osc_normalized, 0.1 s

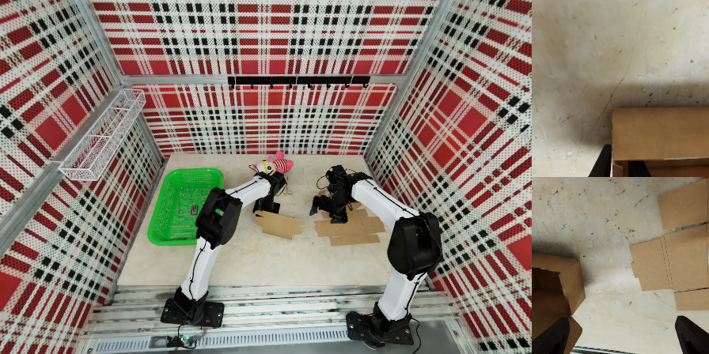R 348 -137 102, 2 26 -96, -16 -95 -26, 86. L 362 83 27, -4 -5 -100, -17 -98 6, 13. Camera -119 70 855, 66 3 -75, 7 -100 2

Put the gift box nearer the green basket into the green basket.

[0.002, 0.003, 0.001, 0.000, 0.000, 0.000, -0.98, -0.001, 0.001, -0.002, 0.000, 0.000, 0.000, 1.00]
